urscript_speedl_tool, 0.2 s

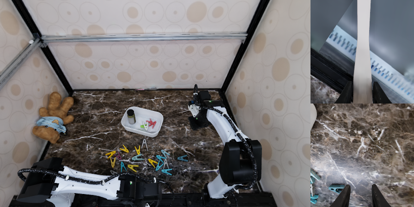R 209 738 462, -6 97 25, 96 -1 28, 35. L -48 811 82, 20 95 -26, -80 0 -60, 31. Camera 883, 0 77 64, 100 0 0

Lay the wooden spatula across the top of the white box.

speedl(in_tool([0.000, 0.000, 0.000, 0.00, 0.00, 0.00]), a=5) # right
rq_move(158) # right
speedl(in_tool([-0.089, -0.095, -0.062, 0.20, -0.02, -0.64]), a=5) # left
rq_move(187) # left
